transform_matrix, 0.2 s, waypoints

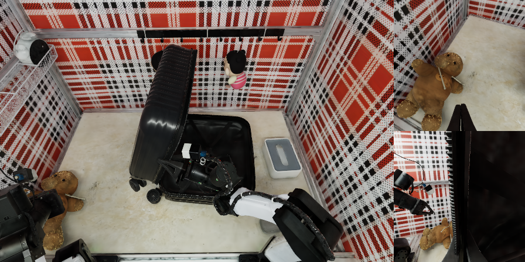R 231 36 324, 24 92 30, 97 -24 -6, 8. L 150 372 260, 71 33 -62, 42 -91 0, 0. Camera -122 -67 885, 64 0 -77, -1 -100 -1
right matrix: -0.018 0.970 0.242 0.231 -0.301 -0.236 0.924 0.036 0.953 -0.056 0.296 0.324; gripper: 0.008
left matrix: 0.564 0.417 0.713 0.150 0.259 -0.909 0.327 0.372 0.784 0.000 -0.620 0.260; gripper: 0.000

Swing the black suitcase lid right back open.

right matrix: -0.019 0.976 0.215 0.224 -0.302 -0.211 0.930 0.037 0.953 -0.047 0.299 0.325; gripper: 0.002
left matrix: 0.563 0.416 0.714 0.150 0.256 -0.909 0.328 0.372 0.786 -0.002 -0.619 0.260
